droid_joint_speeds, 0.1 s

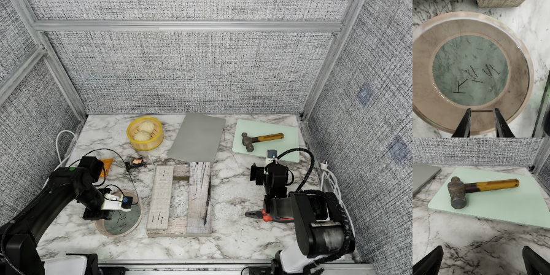R joints 3 89 22 42 5 2, 386 -307 74, 90 -7 -42, -6 -100 5, 92. L joints -1 73 49 -66 9 88, 187 275 82, -2 -14 -99, -100 -1 2, 23. Camera -131 -64 872, 64 0 -77, 0 -100 0

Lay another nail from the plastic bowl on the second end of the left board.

[0.00, 0.00, 0.00, 0.00, 0.00, 0.00, 0.00, -0.08, 0.07, 0.05, 0.03, 0.00, -0.08, 0.83]
